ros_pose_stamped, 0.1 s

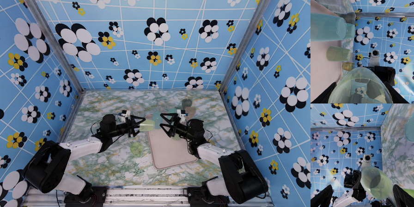R 311 -82 218, 50 87 -1, -2 0 -100, 91. L 311 26 189, 39 -90 -17, 9 -14 99, 71. Camera -112 -50 876, 63 1 -77, 0 -100 -1
right_pose: {position: {x: 0.3106, y: -0.0817, z: 0.2180}, orientation: {x: -0.685, y: 0.190, z: -0.176, w: 0.681}}
right_gripper: {position: 0.0908}
left_pose: {position: {x: 0.3106, y: 0.0264, z: 0.1892}, orientation: {x: 0.746, y: 0.167, z: 0.122, w: 0.633}}
left_gripper: {position: 0.0710}

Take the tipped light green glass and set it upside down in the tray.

right_pose: {position: {x: 0.3108, y: -0.0817, z: 0.2191}, orientation: {x: -0.684, y: 0.189, z: -0.177, w: 0.682}}
right_gripper: {position: 0.0914}
left_pose: {position: {x: 0.3150, y: 0.0217, z: 0.2208}, orientation: {x: 0.702, y: 0.132, z: 0.133, w: 0.687}}
left_gripper: {position: 0.0297}
